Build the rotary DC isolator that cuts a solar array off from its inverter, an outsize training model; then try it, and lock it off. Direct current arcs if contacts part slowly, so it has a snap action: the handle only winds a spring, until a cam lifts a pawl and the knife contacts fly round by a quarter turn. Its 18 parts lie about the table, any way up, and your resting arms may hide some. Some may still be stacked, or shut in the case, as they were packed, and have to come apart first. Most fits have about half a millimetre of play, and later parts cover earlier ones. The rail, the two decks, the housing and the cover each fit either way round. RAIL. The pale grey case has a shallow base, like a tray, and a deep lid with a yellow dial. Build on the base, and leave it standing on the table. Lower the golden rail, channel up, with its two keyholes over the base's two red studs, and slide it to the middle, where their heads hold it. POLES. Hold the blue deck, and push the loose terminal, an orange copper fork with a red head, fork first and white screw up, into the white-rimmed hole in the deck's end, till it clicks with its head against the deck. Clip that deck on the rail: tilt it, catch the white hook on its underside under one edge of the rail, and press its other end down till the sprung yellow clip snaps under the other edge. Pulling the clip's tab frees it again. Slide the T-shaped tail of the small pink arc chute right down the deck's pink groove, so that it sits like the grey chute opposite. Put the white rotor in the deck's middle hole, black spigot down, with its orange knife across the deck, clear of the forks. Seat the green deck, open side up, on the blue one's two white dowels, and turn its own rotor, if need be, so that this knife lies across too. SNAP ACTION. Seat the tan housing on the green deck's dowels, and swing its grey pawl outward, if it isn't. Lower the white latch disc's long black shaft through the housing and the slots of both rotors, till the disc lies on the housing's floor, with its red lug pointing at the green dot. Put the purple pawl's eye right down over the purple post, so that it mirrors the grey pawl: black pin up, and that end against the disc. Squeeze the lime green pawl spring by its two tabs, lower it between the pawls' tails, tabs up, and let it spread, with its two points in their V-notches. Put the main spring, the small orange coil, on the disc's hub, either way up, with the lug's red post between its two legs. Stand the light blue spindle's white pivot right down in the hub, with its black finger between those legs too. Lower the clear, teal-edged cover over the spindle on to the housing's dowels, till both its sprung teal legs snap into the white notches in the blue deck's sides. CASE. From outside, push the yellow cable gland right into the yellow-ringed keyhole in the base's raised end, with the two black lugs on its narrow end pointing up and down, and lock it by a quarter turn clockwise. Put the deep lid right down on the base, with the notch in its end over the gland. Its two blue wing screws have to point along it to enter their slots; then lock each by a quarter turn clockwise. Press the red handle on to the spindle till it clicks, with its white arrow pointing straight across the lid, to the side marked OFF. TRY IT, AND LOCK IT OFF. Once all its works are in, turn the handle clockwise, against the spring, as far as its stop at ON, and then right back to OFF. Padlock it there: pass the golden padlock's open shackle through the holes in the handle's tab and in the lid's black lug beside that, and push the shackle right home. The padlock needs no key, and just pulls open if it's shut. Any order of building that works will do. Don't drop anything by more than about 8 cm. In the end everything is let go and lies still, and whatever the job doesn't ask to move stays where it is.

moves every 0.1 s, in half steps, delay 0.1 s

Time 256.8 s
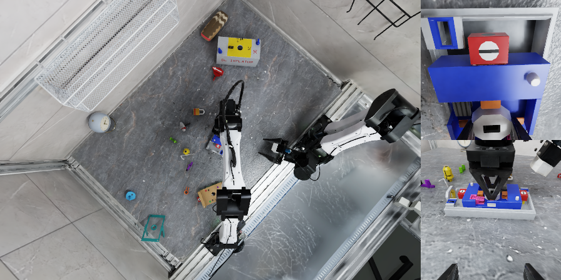C585 R556715262411532533535500594060 L517723278500600499591500458035

hold
hold
hold
hold
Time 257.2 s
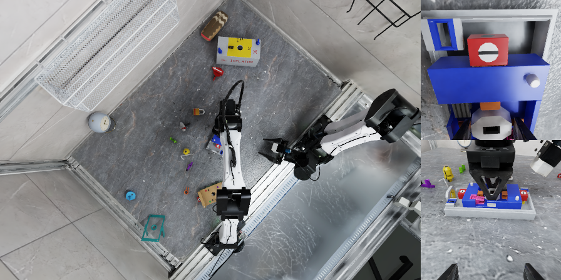C585 R556715262411532533535500594060 L517723278500600499591500458039

hold
L499490493497500500500
L499478487494500500500
L497460491497496500540
L497442497500492500540
L495434489504480499532
L491424476507466499533
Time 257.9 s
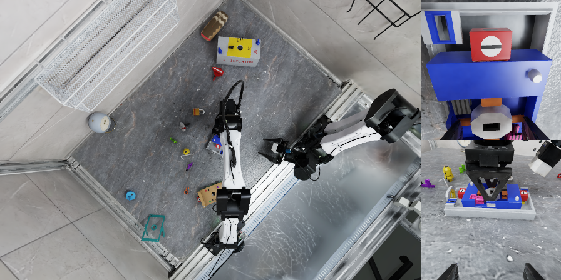C585 R556715262411532533535500594060 L516723277500600497591499458055

L487414454508446500533
L488402432510428499533
L480396406507404499533
L475392392508388500533
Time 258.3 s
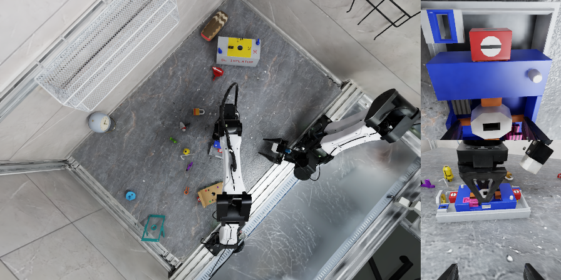C585 R556715262411532533535500594060 L517722270500600496598499478055

L470390399513382502533
L471390414520382506533
L475398438524394508533
L480412453524406508533
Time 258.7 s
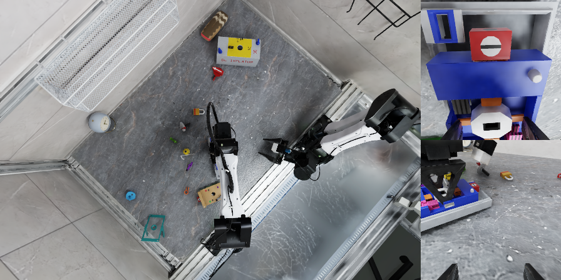C585 R556715262411532533535500594060 L513718250501599489595502530055

L484422471522426506533
L485430481521442505533
L488434490520452503533
L489434494520460503533
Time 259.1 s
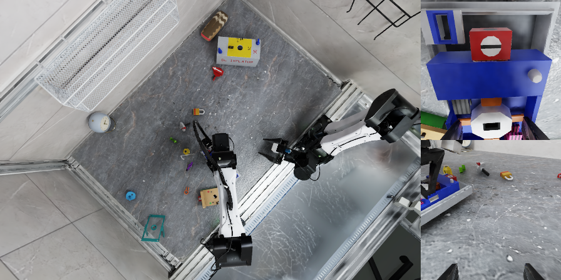C585 R556715262411532533535500594060 L512716243501600492580504560055

L489434488520452503533
L486434480518444505533
L484436454517422503533
L481438433515402505533
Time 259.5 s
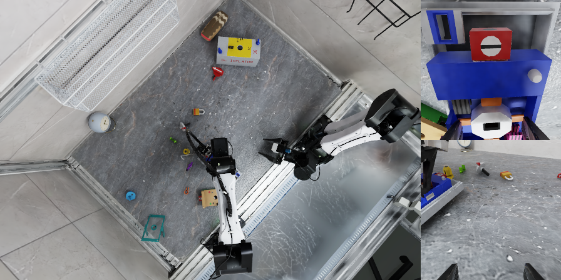C585 R556715262411532533535500594060 L511716240501600494565504576055

L478444413515386505533
L476448405514378506533
L476458410513386505533
L475468419513396505533
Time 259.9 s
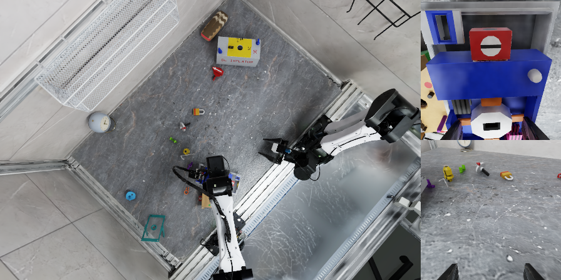C585 R556715262411532533535500594060 L508714224502600496519504598055

L479478432510414505533
L483486439510428505533
L486484456508446503533
L487480471510460505533
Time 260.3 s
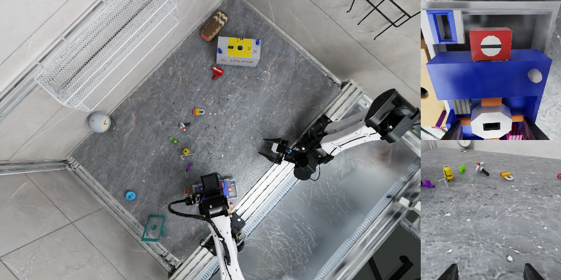C585 R556715262411532533535500594060 L506716211502600497478504597055

L489472488508474503533
L494470494506486503533
L496470498506492503533
L496470498506494503533
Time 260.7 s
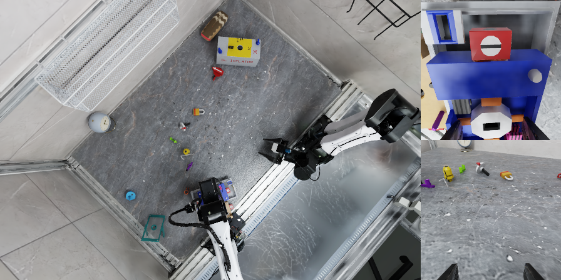C585 R556715262411532533535500594060 L505717209501600498467502594055

L496470498506494503533
L496468498506494503533
L496470498504496502533
L496476501501496501533
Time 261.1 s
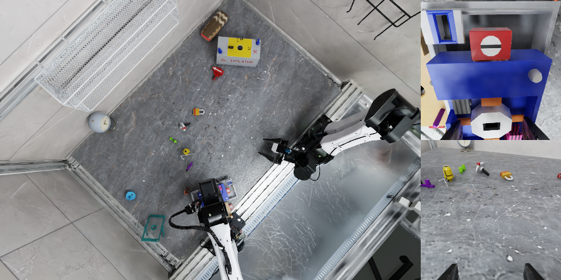C585 R556715262411532533535500594060 L505716209501600500465500594055

L497482503501498501533
L498490504501500501533
L498494504501500501533
L498496504501502501533
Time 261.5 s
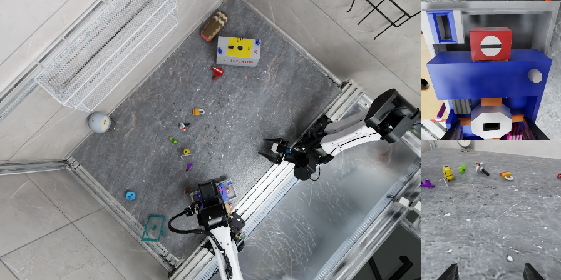C585 R556715262411532533535500594060 L505714208501600500463500593055

L498498504501502501533
L498500504501502501533
L498500504501502501533
L498500504501502501533
L498500504501500501533
L497500503501500501533
L497500503501500501533
L498500504503500500533
L498500504503500500533
L497498517503502500533
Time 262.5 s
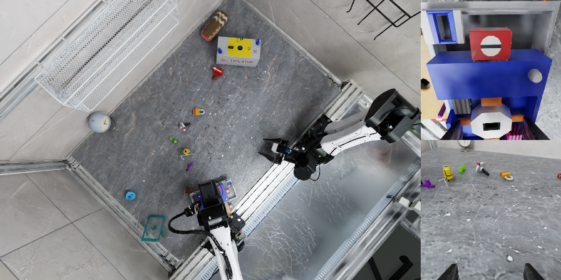C585 R556715262411532533535500594060 L504713208500600500463500593055

L496494531503502500533
L495492544503502500533
L492494549501502499533
L494496552503508500533
L497498552503512500533
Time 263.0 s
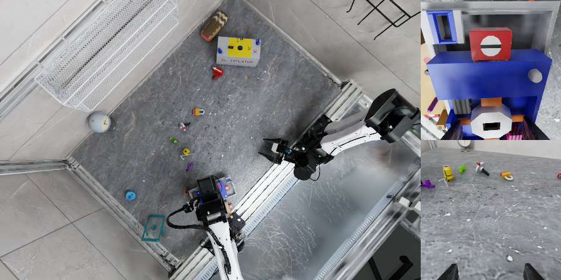C585 R556715262411532533535500594060 L503712213500600499464501593055

L504500560503526500533
L511502567501538499533
L515502571503548500533
L519504573503552500533
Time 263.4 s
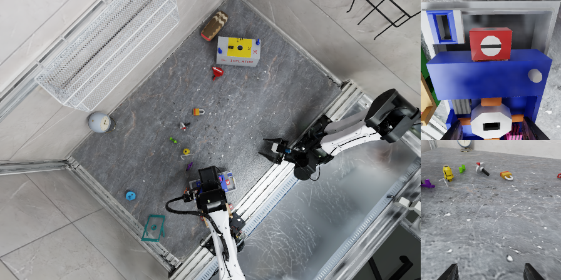C585 R556715262411532533535500594060 L504711221500600498475502597055

L521504571503556500533
L519504570503556500533
L519506570503558500533
L518506571503558500533
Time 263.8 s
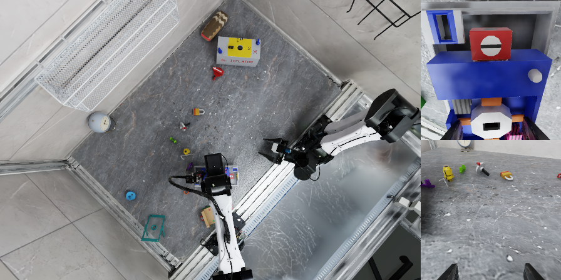C585 R556715262411532533535500594060 L507711231500600498501502600055

L518506574503558500533
L518508574503560500533
L518508577503560500533
L518510577501560499533
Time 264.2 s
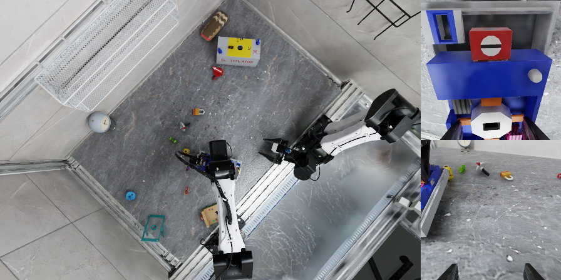C585 R556715262411532533535500594060 L510712242500600499529501596055

L518510580501558499533
L518512580501558499533
L518510577501556499533
L518510571501552499533
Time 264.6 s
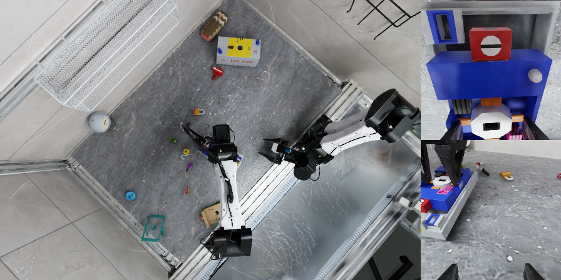C585 R556715262411532533535500594060 L512714256500600499553501585055

L514506547501538499533
L512506536503530500533
L510506531503526500533
L509512527501522499533
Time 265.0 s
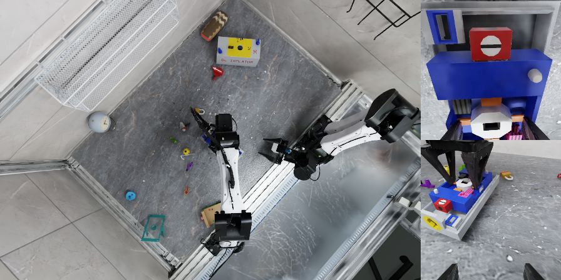C585 R556715262411532533535500594060 L514716264500600499568501573055

L508518529504518499533
L505512520504512499533
L505512514506508500533
L504510513507504499533
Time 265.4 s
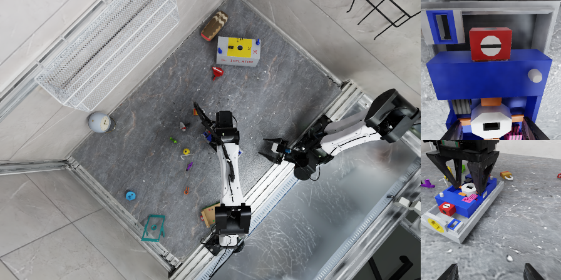C585 R556715262411532533535500594060 L514719266500600497573502568055

L505512514507504499533
L505518511506504500533
L506522506504502499533
L504526502501502499533
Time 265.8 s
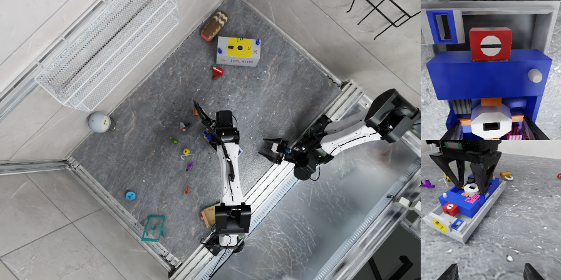C585 R556715262411532533535500594060 L514720267500600499573501568055

L504528499501502499533
L504524499501502499533
L504518499501502499533
L504514502501502499533
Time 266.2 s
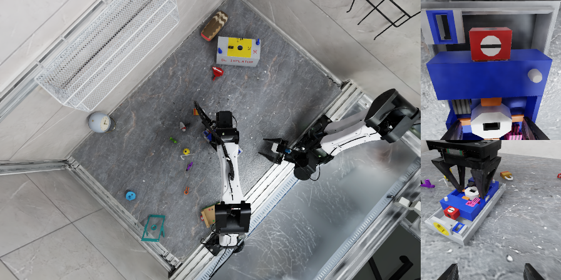C585 R556715262411532533535500594060 L514722267500600499573501568055

L504512502501502499533
L504512502501502499533
L504512502501502499533
L504512502501502499533
L504510502501502499533
L503506500501502499533
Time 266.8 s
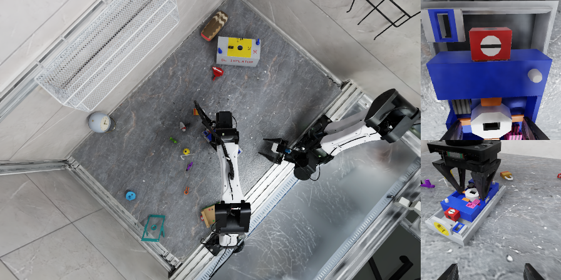C585 R556715262411532533535500594060 L514723267500600499574501568055

L504504502501502499533
L503504500501502499533
L503504500501500499533
L501504499500500500533
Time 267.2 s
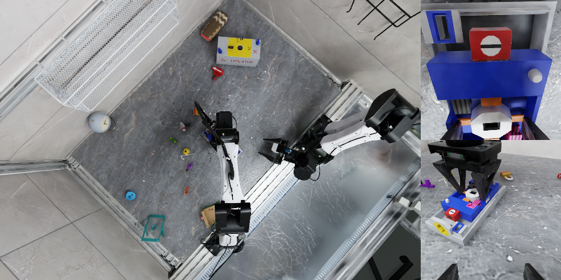C585 R556715262411532533535500594060 L514723267500600500574500567055

L501504499500500500533
L501504499500500500533
L501504499500500500533
L501504499500500500533
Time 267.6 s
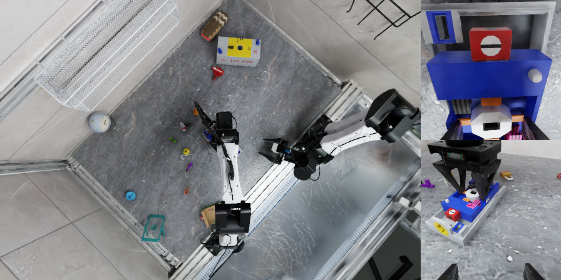C585 R556715262411532533535500594060 L514723267500600500574500567055

L501504499499500499533
L501504499497500500533
L501502499497500500533
L501502499499500499494
L501502499499500499494
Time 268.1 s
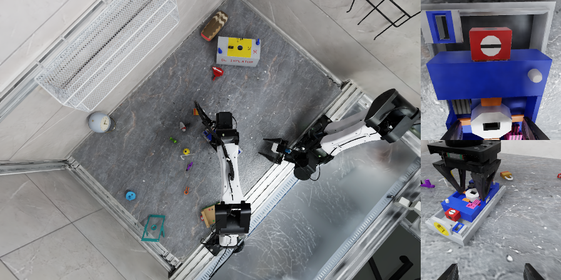C585 R556715262411532533535500594060 L514723267500600501574500567055

L501502499497500500494
L500502494497500500494
L500502494497500500494
L497502494
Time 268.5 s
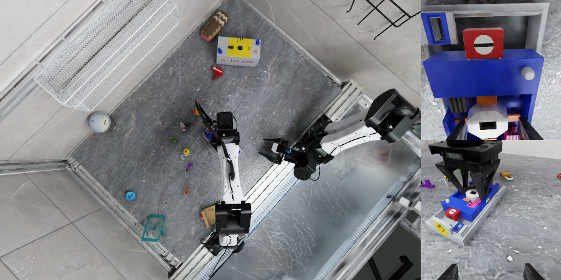C585 R556715262411532533535500594060 L515723268500600502574499567046

L500500500500500500500
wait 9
L500482494497500500500
L499464490
L496450490499502501500
L496442490501504501500
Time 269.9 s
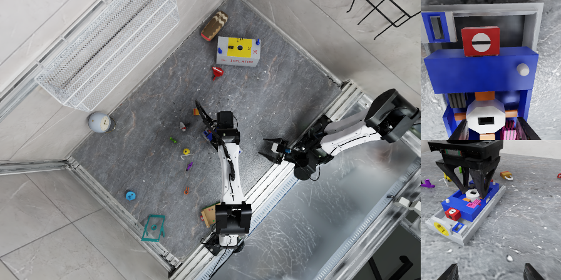C585 R556715262411532533535500594060 L515721268500600501574499567044

L492444466501506501500
L487448443501510499500
L479454405499512499500
L472462375494516500500
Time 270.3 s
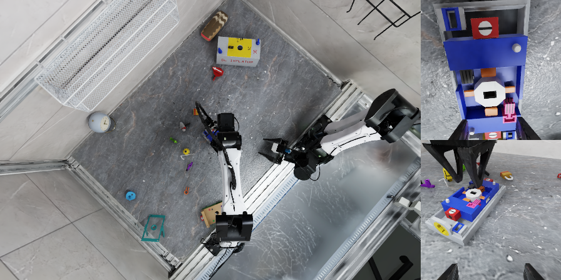C585 R556715262411532533535500594060 L515714264500600504577498564044

L464472358494518500500
L463478353496520501500
L466488351496522501500
L464494352496522501500
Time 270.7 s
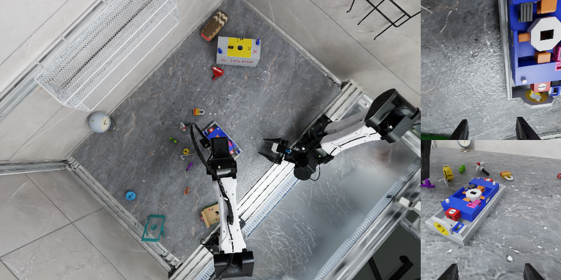C585 R556715262411532533535500594060 L510708242500600502582498558044

L464502352494524500500
L464506349493526501500
L470510346492528500494
L472512345490530498494
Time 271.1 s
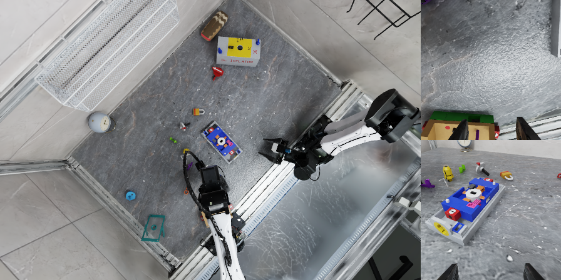C585 R556715262411532533535500594060 L504707219500600503586498550043

L474514351490528498488
L477516356490528498488
L482516376490526498492
L486514392492524497500
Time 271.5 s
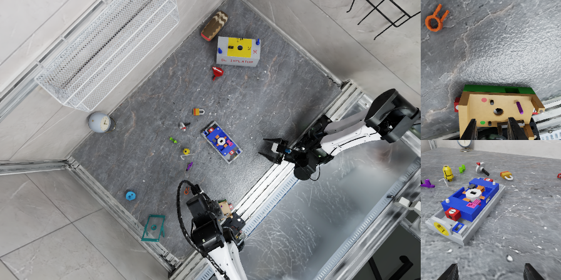C585 R556715262411532533535500594060 L498707197499600504590499545028

L491514418490520495500
L496514435490516495500
L504512460492516494500
L509512475492512494500
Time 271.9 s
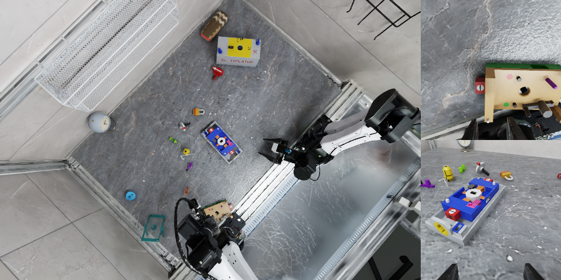C585 R556715262411532533535500594060 L495708185498600504591501541027

L510512485493508496500
L510512488494504494500
L507510487494502494500
L507510487494500494500
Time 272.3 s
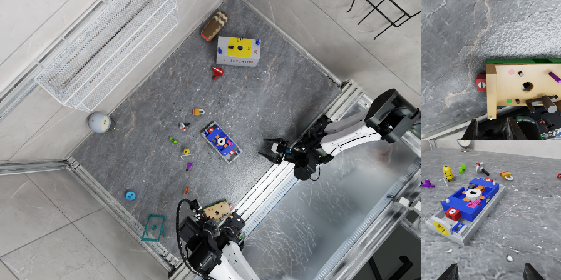C585 R556715262411532533535500594060 L495708184498600503593501537027

L507508490494500494500
L506506492
L502502496
hold
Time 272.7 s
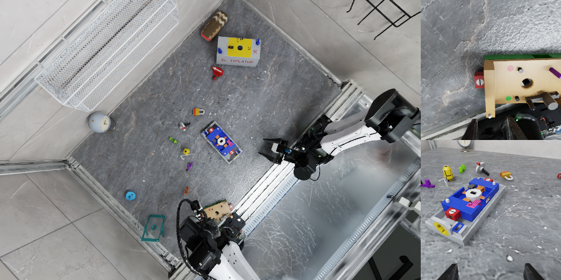C585 R556715262411532533535500594060 L496709183500600502593500536027

hold
hold
L496518501500500503500
L493534504500500506500
L491544505
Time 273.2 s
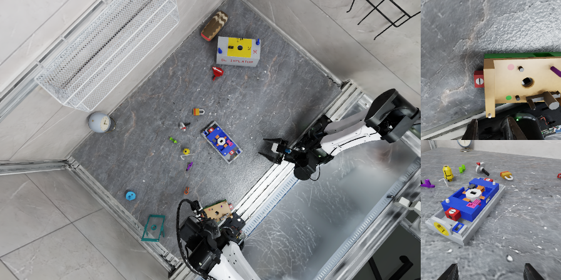C585 R556715262411532533535500594060 L496710182501600501593499536027

L486540511504500507500
L483524514505500509500
L483520517505500509500
L484518515507500507500
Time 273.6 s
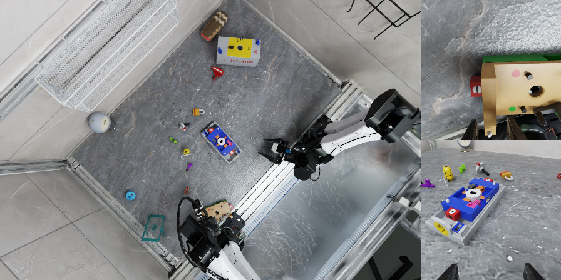C585 R556715262411532533535500594060 L497717182500600499593500536027

L487520512506500506500
L490518510
L491516511
L493516510503500503500
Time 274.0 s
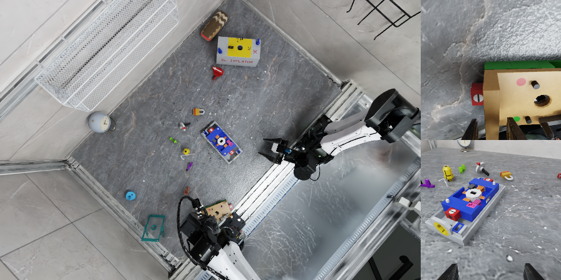C585 R556715262411532533535500594060 L496720182499600500593501536027

L493516510
L493510510
L493506510
L491502511
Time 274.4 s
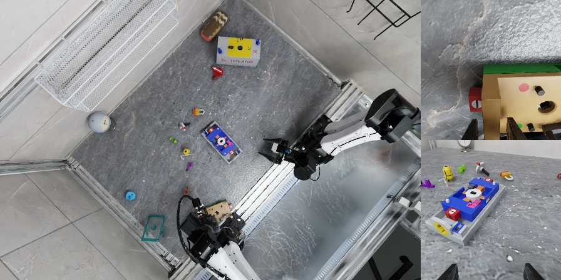C585 R556715262411532533535500594060 L496722182500600499593500536027

L493500510
L493500507
L494500508
L496500507
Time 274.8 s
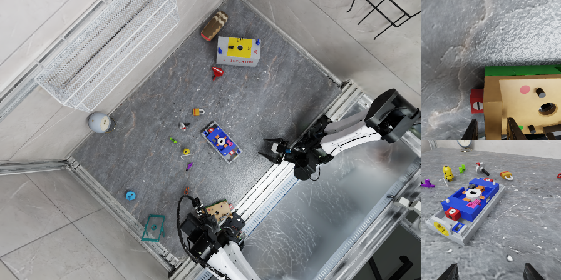C585 R556715262411532533535500594060 L496722182499600500593501536027

L497500506
L497500503
hold
hold
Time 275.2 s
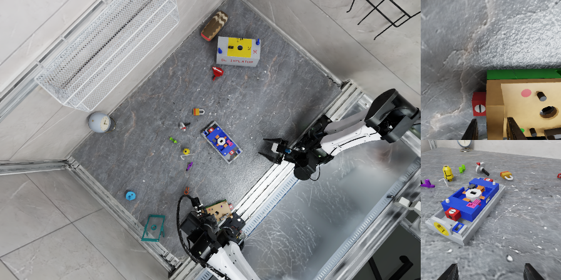C585 R556715262411532533535500594060 L495722183498600501593501536027

L500500500500500500494
L500500500500500500494
L500500500500500500488
L500500500500500500488
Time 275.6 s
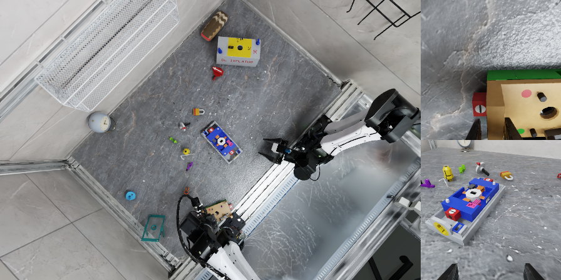C585 R556715262411532533535500594060 L495722183498600501593501536020

L500500500500500500491
L500500500500500500493
L500500500500500500495
L500500500500500500495
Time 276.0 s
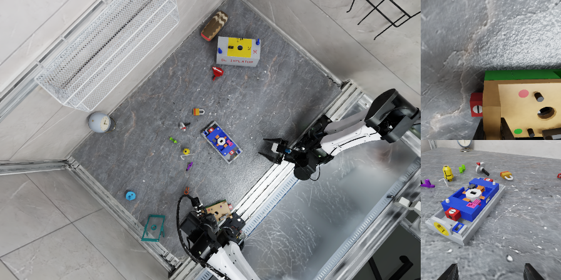C585 R556715262411532533535500594060 L495722183498600501593501536012

L500500500500500500504
hold
hold
hold
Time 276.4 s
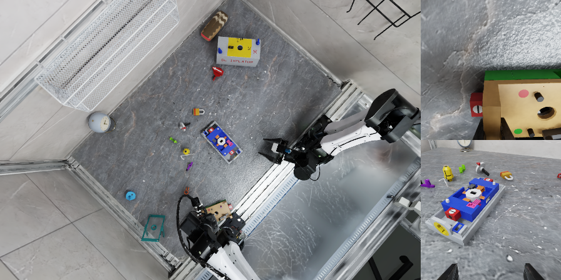C585 R556715262411532533535500594060 L495722183498600501593501536012

L495500518
L491500537501498501500
L486500552
L479500559503496503500
L476500564504494504500
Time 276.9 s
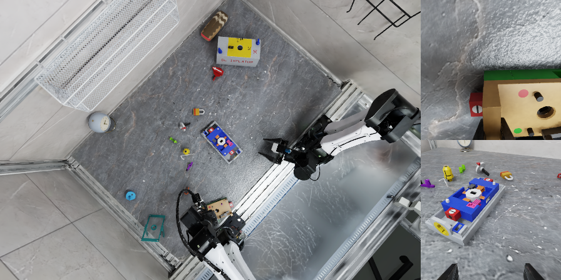C585 R556715262411532533535500594060 L496722187500600499594500534012

L473500567507494504500
L477500555508494506500
L477502552510494507500
L482504550511496506500
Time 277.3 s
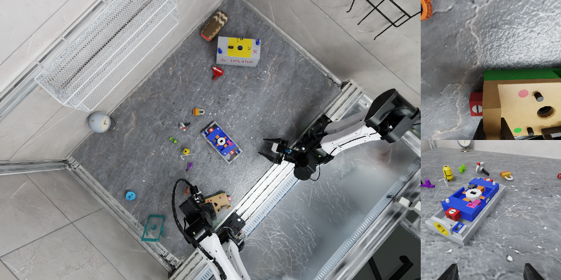C585 R556715262411532533535500594060 L494722193502600496594500535012

L480504552510496505500
L480504546510496505500
L482504542510496505500
L485504539508498503500
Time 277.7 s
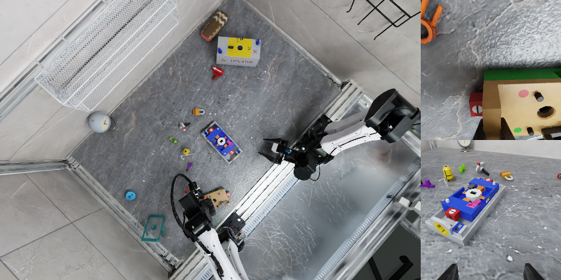C585 R556715262411532533535500594060 L493722197501600497593500536012

L485504542507498504500
L485504542507500504500
L486504541508500503500
L486504535508498503500
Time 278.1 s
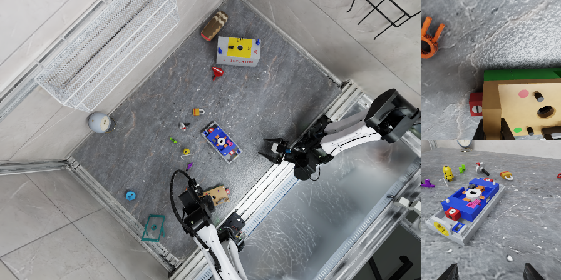C585 R556715262411532533535500594060 L492722200501600497593500536012

L486502529507498504500
L488502525507498504500
L489502524507500504500
L490502521507500504500
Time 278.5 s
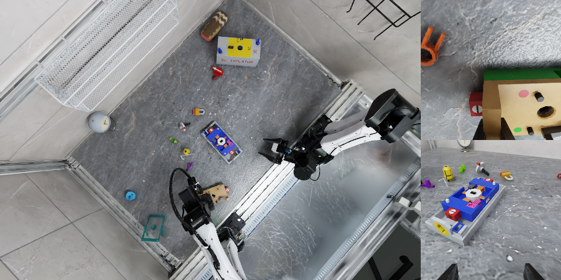C585 R556715262411532533535500594060 L492722202501600497593500536012

L490502521506498503500
L490502518506498503500
L491502517506498503500
L491502514506500503500
